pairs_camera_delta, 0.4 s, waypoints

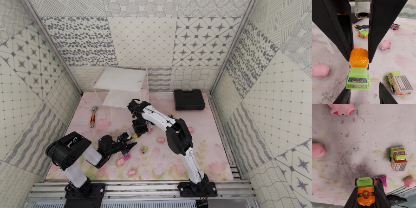R -114 191 882, -23 72 65, 51 66 -55, 25. L -147 238 892, 79 -20 59, 54 67 -50, 44. Camera 903, 1 -63 -77

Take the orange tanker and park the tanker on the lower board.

R: position x=+1 y=+4 z=-2 rotation rx=-1.3 ry=+0.1 rz=+0.1 grip=-6 | L: position x=+4 y=-15 z=-7 rotation rx=+3.7 ry=+1.5 rz=-1.3 grip=-13
